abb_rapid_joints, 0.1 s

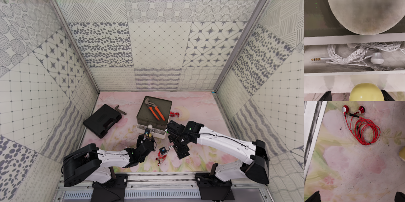R joints 57 81 68 -69 -3 -56, 138 -80 149, 2 14 -99, 92 38 7, 86. L joints -63 78 22 20 -43 -22, 241 83 90, 86 -21 -47, -27 -96 -6, 56. Camera -101 57 878, 64 0 -77, -1 -100 0
T_ROB_R: MoveAbsJ [56.9,81.4,68.5,-69.3,-2.5,-55.9], vmax, fine, tool0;
T_ROB_R: g_MoveTo 86.2;
T_ROB_L: MoveAbsJ [-62.6,78.2,21.7,19.6,-43.0,-22.1], vmax, fine, tool0;
T_ROB_L: g_MoveTo 56.2;

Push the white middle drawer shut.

T_ROB_R: MoveAbsJ [57.1,82.0,65.1,-68.6,-2.8,-63.4], vmax, fine, tool0;
T_ROB_R: g_MoveTo 87.0;
T_ROB_L: MoveAbsJ [-60.9,79.9,23.2,26.0,-40.6,-20.0], vmax, fine, tool0;
T_ROB_L: g_MoveTo 55.7;
